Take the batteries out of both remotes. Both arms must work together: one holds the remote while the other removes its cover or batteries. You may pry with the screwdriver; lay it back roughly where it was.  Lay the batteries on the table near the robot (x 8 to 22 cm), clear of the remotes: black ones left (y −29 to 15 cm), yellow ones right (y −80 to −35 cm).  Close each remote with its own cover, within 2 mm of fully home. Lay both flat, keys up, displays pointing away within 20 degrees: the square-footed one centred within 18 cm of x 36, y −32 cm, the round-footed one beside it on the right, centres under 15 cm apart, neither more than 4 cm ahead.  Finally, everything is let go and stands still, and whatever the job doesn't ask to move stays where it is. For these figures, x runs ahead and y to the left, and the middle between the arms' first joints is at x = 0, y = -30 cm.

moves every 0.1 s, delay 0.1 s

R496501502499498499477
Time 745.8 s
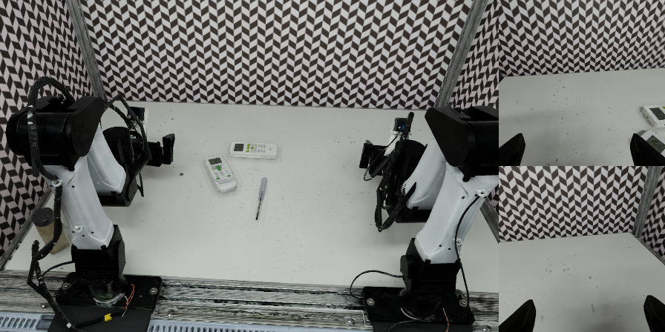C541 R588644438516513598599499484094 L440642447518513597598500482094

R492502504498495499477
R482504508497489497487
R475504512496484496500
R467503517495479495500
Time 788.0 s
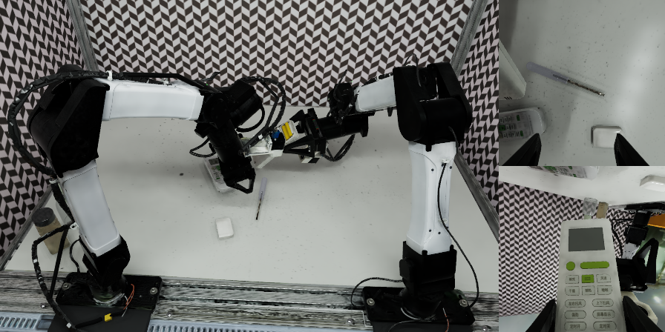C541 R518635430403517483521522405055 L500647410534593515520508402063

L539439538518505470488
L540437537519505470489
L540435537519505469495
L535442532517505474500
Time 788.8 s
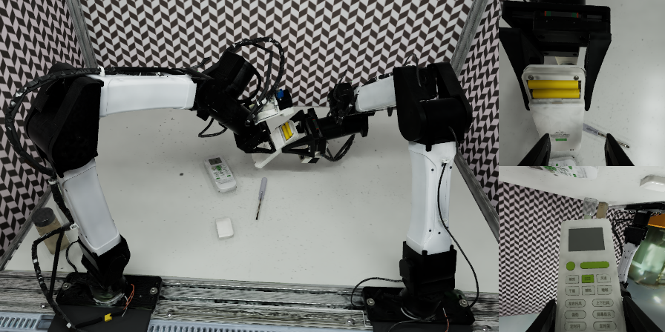C541 R518635430403517483521522405055 L514631423563573526520517404047

L517474516509502489500
L516477516509502490500
L517478516509502490500
L516478515509502491500
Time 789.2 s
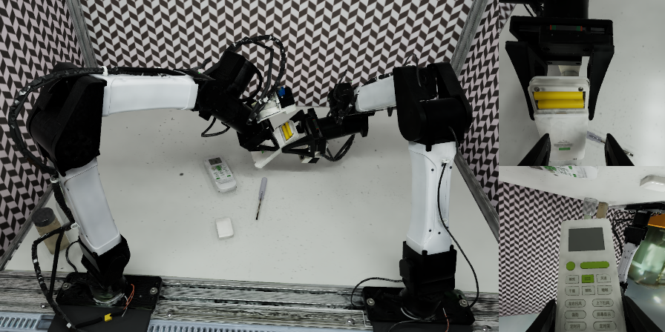C541 R518635430403517483521522405055 L516631425565571527520518404047

L514478513508501491500
L513476512508501491500
L512475512508501491500
L512476511508502492500
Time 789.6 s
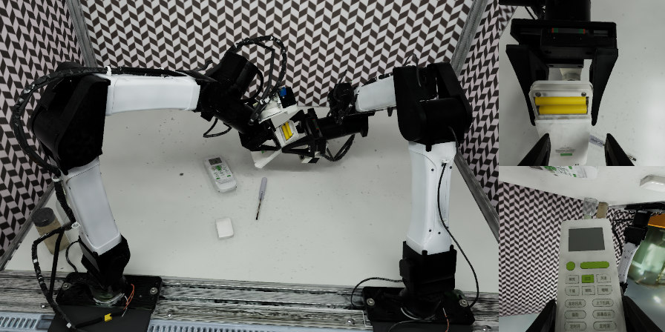C541 R518635430403517483521522405055 L517631425566570528520519404047

L511476511507502492500
L510478510507501493500
L508484508505501494500
L504492505503500497500
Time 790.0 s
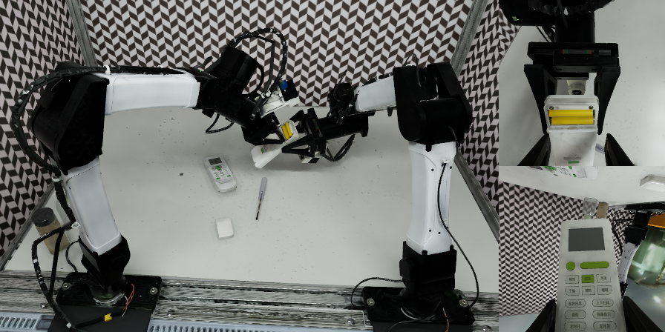C541 R518635430403517483521522405055 L519627427570565530521522405047

L501496503
L500499502
hold
hold
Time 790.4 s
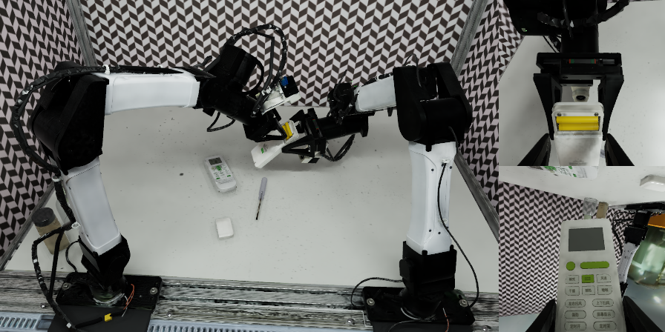C541 R518635430403517483521522405055 L520625428571563531521523405047

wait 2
L500502500
L501503501500500499500
L502505502
L503506503
L504509502500500499500
L504509501
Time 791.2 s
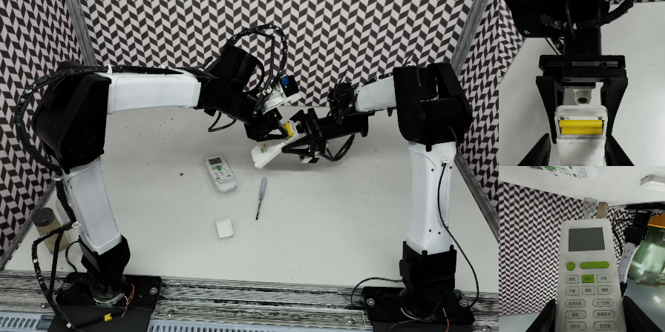C541 R518635430403517483521522405055 L521625429572562532521524405047

L503509501
L503510500
L503509499
L502509498
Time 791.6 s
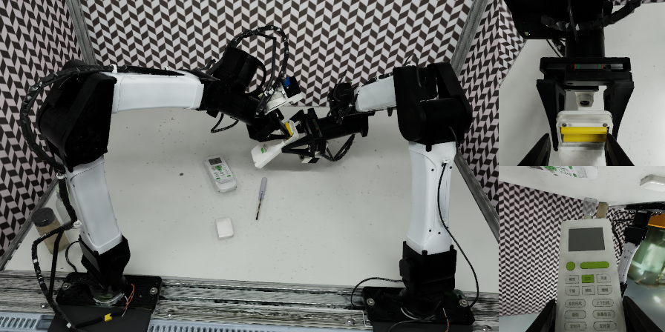C541 R518635430403517483521522405055 L522626431572561532521524405047

L501507497
L501506497
L501507497
L501506497
L501506497
L500506498
L499506498
L499506499
L499506499
